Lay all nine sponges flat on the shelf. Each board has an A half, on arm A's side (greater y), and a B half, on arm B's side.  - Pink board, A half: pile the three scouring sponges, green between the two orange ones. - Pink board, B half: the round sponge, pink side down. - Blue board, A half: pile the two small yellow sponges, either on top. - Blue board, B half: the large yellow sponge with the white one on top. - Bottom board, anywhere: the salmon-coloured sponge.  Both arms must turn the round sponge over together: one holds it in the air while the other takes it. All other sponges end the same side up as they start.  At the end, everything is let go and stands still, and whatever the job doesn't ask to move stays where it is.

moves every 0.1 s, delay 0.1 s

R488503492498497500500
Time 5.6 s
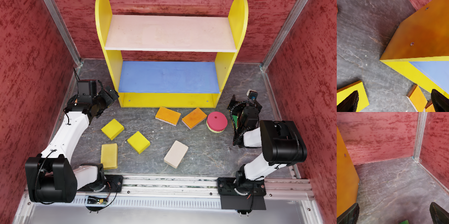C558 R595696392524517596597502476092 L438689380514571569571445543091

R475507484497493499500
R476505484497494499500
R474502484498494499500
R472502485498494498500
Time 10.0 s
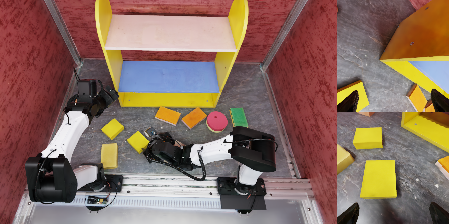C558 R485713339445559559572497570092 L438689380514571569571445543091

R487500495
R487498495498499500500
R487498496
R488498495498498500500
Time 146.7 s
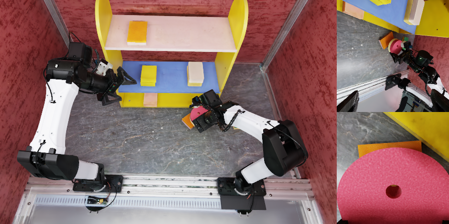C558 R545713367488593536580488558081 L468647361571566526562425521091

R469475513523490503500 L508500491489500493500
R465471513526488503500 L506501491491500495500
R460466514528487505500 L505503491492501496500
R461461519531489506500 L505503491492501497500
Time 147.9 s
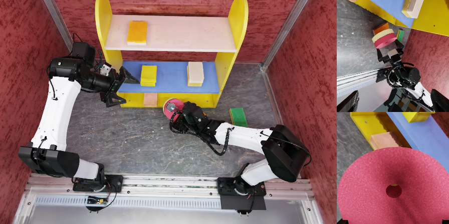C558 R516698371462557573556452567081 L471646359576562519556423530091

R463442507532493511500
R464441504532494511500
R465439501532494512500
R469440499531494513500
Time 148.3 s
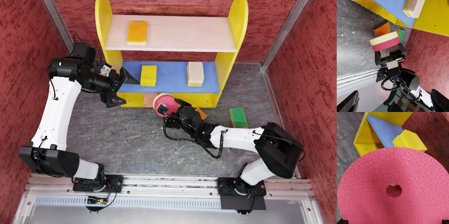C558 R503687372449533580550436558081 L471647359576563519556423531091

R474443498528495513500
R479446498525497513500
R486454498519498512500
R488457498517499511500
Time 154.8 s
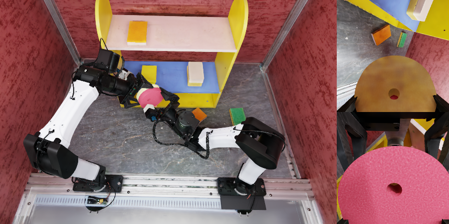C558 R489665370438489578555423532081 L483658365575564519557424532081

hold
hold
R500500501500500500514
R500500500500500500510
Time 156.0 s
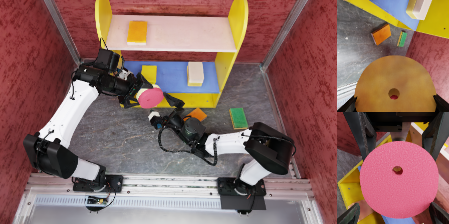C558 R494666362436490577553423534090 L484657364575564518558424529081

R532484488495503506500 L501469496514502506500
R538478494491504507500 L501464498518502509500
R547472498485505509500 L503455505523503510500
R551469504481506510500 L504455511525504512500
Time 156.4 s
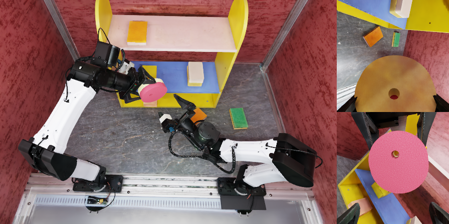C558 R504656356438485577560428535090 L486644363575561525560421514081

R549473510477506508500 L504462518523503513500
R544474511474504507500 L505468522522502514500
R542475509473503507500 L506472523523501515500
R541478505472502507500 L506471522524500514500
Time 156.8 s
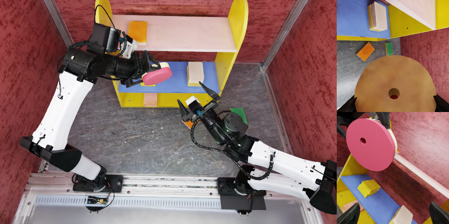C558 R523637357446486583574446539090 L490626366573558537565424490081

R535486502474501505500 L505476521522498513500
R529492500475501504500 L504481521520497512500
R525496499477500504500 L503486521518496511500
R515504499481500502500 L501493518513496509500
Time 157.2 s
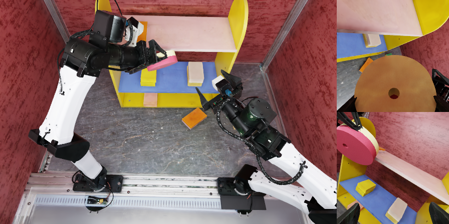C558 R537624358450495587581463545090 L494616370570554547569433473081

R517499497483500503500 L502494519514495509500
R520492495483501505500 L504492520515495509500
R528480495484503507500 L508487522518495508500
R519484495487502506500 L505489521515495506500
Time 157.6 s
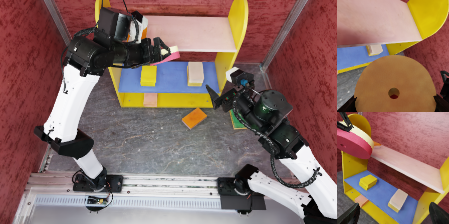C558 R543621357452504587583472547090 L496613372567553553573440467081

R517488493486502506500 L506489524517493506500
R516493495483502506500 L508486527519492507500
R521489496482504507500 L512484529521492507500
R521486494483505508500 L517487538524491509500
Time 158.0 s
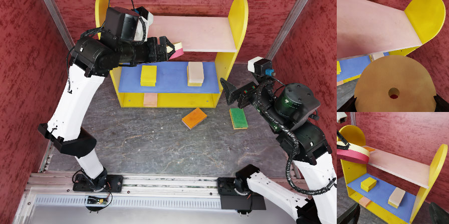C558 R553609353456507590588486544090 L500611375563549561577450461081

R517490492483503508500 L519489544526488510500
R508501496485501505500 L522491550527486511500
R501510501488500503500 L524496554526484512500
R495517504490498501500 L517497546521486510500
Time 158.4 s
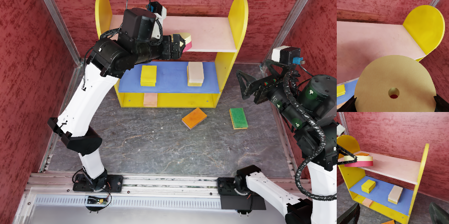C558 R560601349461510591592496540090 L506609381557542571582463456081

R495514506493499500500 L515498545520485510500
R496510507495499499500 L515495544521485510500
R497508508496500499500 L513492539519486508500
R498507507496500499500 L515496540519486508500
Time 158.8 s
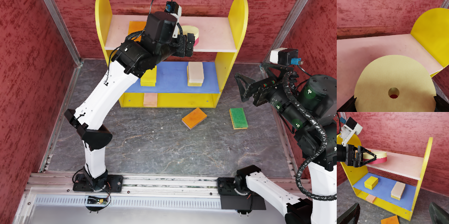C558 R559604349459515590591499541090 L514613393546536581589480459081

R498504505 L513497538518485508500
L511496535518485507500
R501497498 L508500529515487506500
R501495497 L503503522512489504500
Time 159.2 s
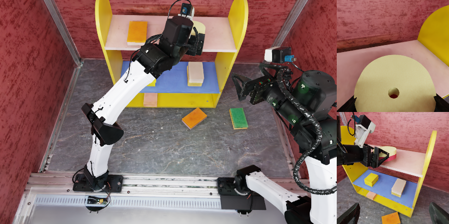C558 R558606351459520589591500542090 L522617404534528589594495465081

R501495497 L499503517509491502500
R501495497 L498505514508492502500
R501496498 L498500510507493500500
R501498498 L496500508506494500500
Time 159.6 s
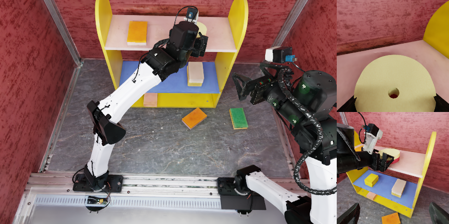C558 R558606351459519589591500542090 L524621408530525592595501469081

L495496505506494499500
L494499504505495499500
L493500502505495499500
L492500500504496499500
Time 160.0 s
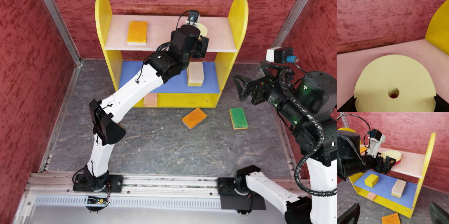C558 R559605350459518589591500542090 L525624410528523593596501471081

L492499500503496500500
L492498500502496501500
L492498500502496501500
L492498500502496501500
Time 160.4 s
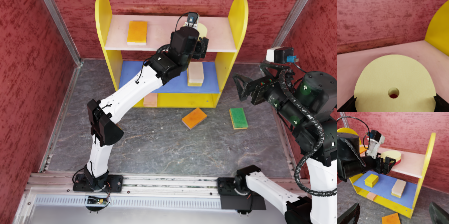C558 R559605350459518589591500542090 L525624410528521593596501471081

L492499500502496501500
L492499500501496501500
L493499500501496501500
L495499500
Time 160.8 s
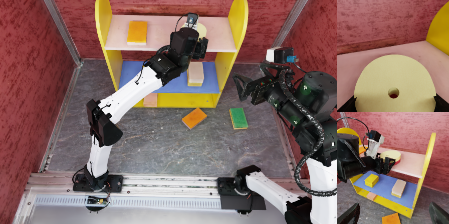C558 R559605350459518589591500542090 L524624409527520594596502472081

L496499500
L497499500
hold
hold
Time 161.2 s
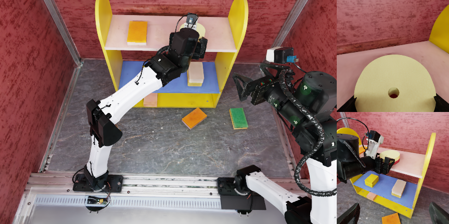C558 R559605350459518589591500542090 L523624409524520595597502475081

hold
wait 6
R504514504497502499500 L501499500500501499514
R507529508495503498500 L501499500500501499511
R506530508494503498500 L501499500500501499507
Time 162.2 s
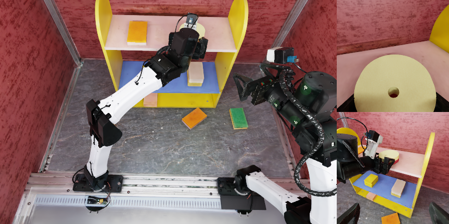C558 R560607351460519590591500540090 L523624409524520595597503475088

R506534510493502498500 L501498499
R506534510494502498500 L502498499
R509542512493503497500 L501497499
R504532509495501498500 L501498500
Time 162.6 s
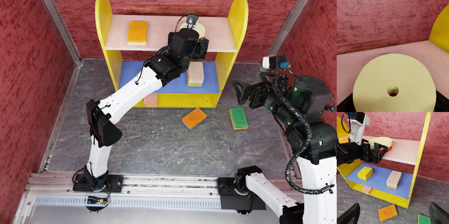C558 R563616353465526590593502536090 L523624409525520595597503474091

R505529509496501498500 L498496490
R507530509496502497500 L496494480
R510539511494503497500 L492492473
R507531509495501497500 L494491479
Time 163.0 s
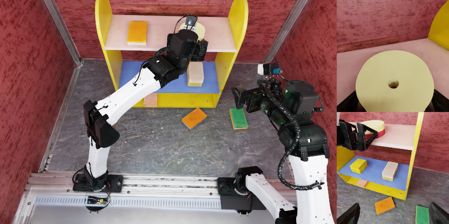C558 R566629356470535589595503531090 L522624406526521594596503473091

R507531509495501497500 L490492482
R507532509496501497500 L487495485500498499500
R510540510494502497500 L484498482
R507532508495501498500 L487497487
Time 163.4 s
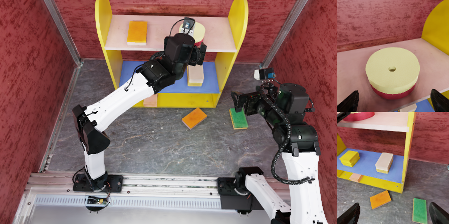C558 R569640358474542587596503527090 L520620398528520594596503471091

R508531508496501498500 L479495485499499500500
R508532509496500498500 L473497483497500501500
R511541510494501497500 L467499479496502503500
R508532508496500498500 L476500483496502502500
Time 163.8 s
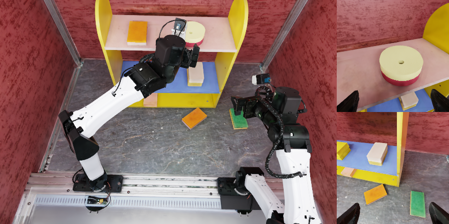C558 R573650360478548585597503524090 L514618393528520594596502471091

R507532508496500498500 L473505486496503503500
R509534509495500498500 L472514487494503504500
R511541509494501497500 L468522485492504506500
R509535508494500498500 L476517488493503505500
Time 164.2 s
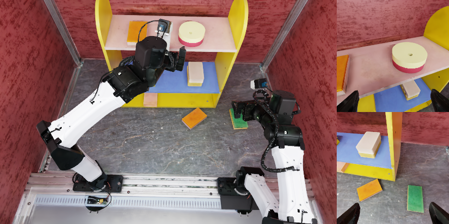C558 R577662362482554582598503520090 L502615385532522592594502467091

R508535507495500498500 L475515487494504504500
R510535507495500498500 L474519487493505504500
R512542507494501498500 L469526485492505505500
R509535506494500498500 L477521489493504505500
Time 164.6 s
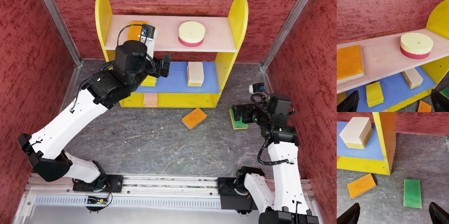C558 R581673364485560579599503517090 L491617379534527590593501464091

R509535505495500498500 L479520487494505504500
R511536505495500498500 L479523486493505505500
R514543504494500498500 L473530484492505506500
R510535503495499498500 L480523488493504505500
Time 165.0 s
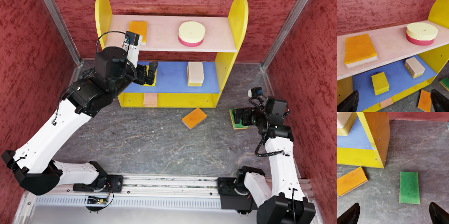C558 R586684366488566574599503513090 L481620373537531588592501461091

R509536502495499498500 L480522487494504504500
R510536502495499498500 L480524486493505504500
R512542502493500499500 L477529484492504505500
R509536501494500499500 L483523488493504504500
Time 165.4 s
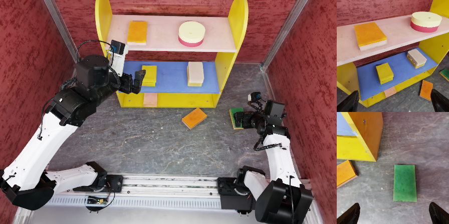C558 R590695367491571570599502511090 L471624367538534586591501459091

R507530500496499499500 L491518492495504504500
R506525500497499499500 L497518497495504504500
R506526498497499499500 L499519500494503504500
R504525497496499499500 L499516502495502504500
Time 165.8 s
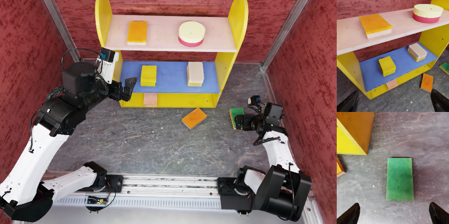C558 R594704367493574567600502508090 L465627362540536584590501457091

R502522497496499500500 L498513502496501503500
R501519497497499500500 L498512503496501503500
R501518496497499500500 L498512503496501503500
R501518494496499500500 L499511504496501503500
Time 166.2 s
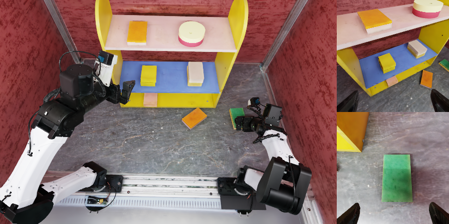C558 R596708368494575566600501508090 L464628361541538583590501456091

R501518495496499500500 L500511504496501502500
R501518495496499500500 L500511504497500502500
R499517494496499500500 L500511505497500502500
R498514493496499500500 L501510506497500502500
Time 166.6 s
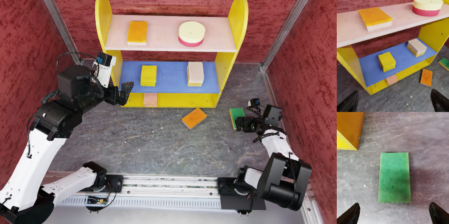C558 R597710368495576565600501507090 L463629360541538583589500455091

R498512493497499500500 L502508508497500502500
R497511493497499500500 L502509508497500503500
R497511493496499500500 L502509508497500503500
R497511493496499501500 L501508508497500502500
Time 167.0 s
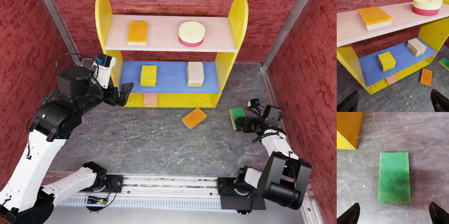C558 R597711368495576565600501507090 L463629360541538583589501455091

R498510493496499501500 L501506506
R498508494497499500500 L501505505
R498505496 L502504503
R499503498 L501502501
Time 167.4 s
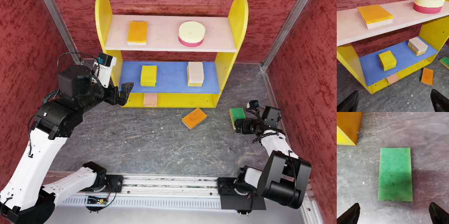C558 R597713367494577563600501508090 L463630361541540582589501455091

hold
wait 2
R499511504499501500494
R499521509499501500494
R500519510
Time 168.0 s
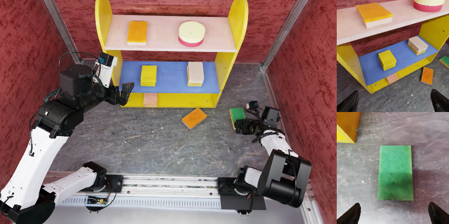C558 R596716366494579561600501509087 L463631361541541582589501455091

R501514514503502499500
R503506518506502499500
R502508519506502499500
R502508516505502500500
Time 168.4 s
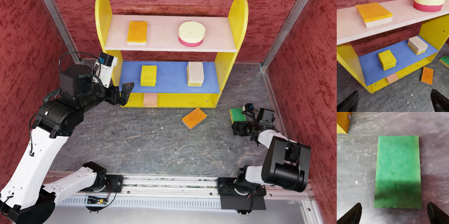C558 R596722367493581559600501509085 L463631361541541582589501455091

R502504515505502499500
R502500514506502499500
R502499513505502499500
R502501511504502500500
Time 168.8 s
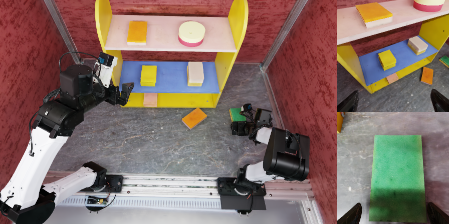C558 R596727370494580560600501509085 L463631361541541582589501455091

R501503510504502500500
R501504510504502500500
R501501509504501500500
R501498508503501501500
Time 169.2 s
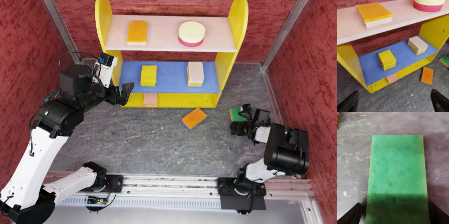C558 R596729372495579560600500509085 L463631361541541582589501455091

R500498504
R500498504
R499498504
R499498504
R499498503
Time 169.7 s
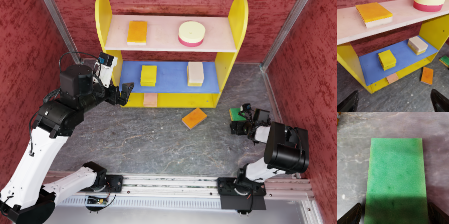C558 R596729372495579561600500509085 L463631361541541582589501455091

R500498503
R500498502
R499498502
R499498502
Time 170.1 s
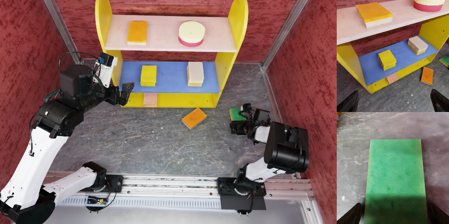C558 R596729373495579562600500507085 L463631361541541582589501455091

R499498502
R500498502
R500499502
hold
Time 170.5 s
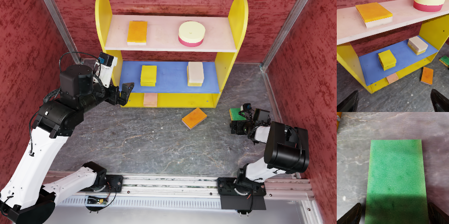C558 R596729373495578562600501508085 L463631361541541582589501455091

R500499502
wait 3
R501499500501500499493 L508506502500505500500
R501499500501500499493 L516513504501510499500
R501499500501500499486 L526521505502517499500
R501498500501500499486 L533522506504523497500
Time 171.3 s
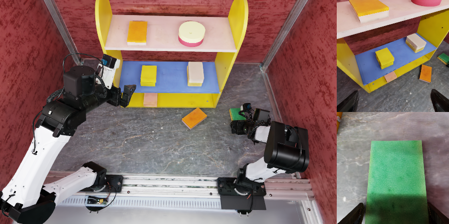C558 R596729373494578562600501508076 L465636362544543579587500451091

R500499500500500499486 L527509505505519497500
R500499500500500499486 L530505505507521496500
R501499500500501499486 L533505504509524495500
R501499500500501499486 L527505503508519496500
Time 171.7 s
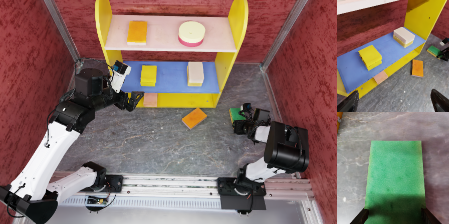C558 R596728373494578562600501508057 L473645364558544569577497436091

R500485499500500499486 L528510503507521496500
R499470499500499500493 L531509503508523495500
R491461495499494500493 L534516503509527494500
R483462490497489500493 L536521502508529494500
